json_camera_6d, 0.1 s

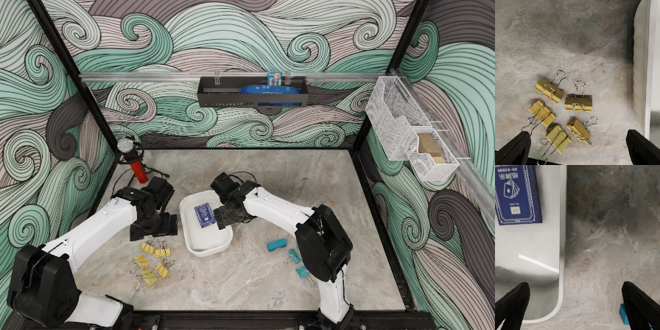R -47 185 894, -14 41 90, 93 -25 26, 86. L -295 225 840, -10 55 83, 98 -9 18, 93. Camera 893, 0 -66 -75
{"right": {"position": [-0.047, 0.185, 0.894], "rotation": [-0.337, -0.873, 0.352, 0.932, -0.255, 0.259], "gripper": 0.086}, "left": {"position": [-0.295, 0.225, 0.840], "rotation": [-0.173, -0.832, 0.527, 0.980, -0.091, 0.177], "gripper": 0.093}}

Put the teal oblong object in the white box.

{"right": {"position": [-0.009, 0.187, 0.878], "rotation": [-0.336, -0.880, 0.336, 0.932, -0.259, 0.254], "gripper": 0.086}, "left": {"position": [-0.294, 0.223, 0.839], "rotation": [-0.174, -0.834, 0.523, 0.980, -0.094, 0.175], "gripper": 0.094}}
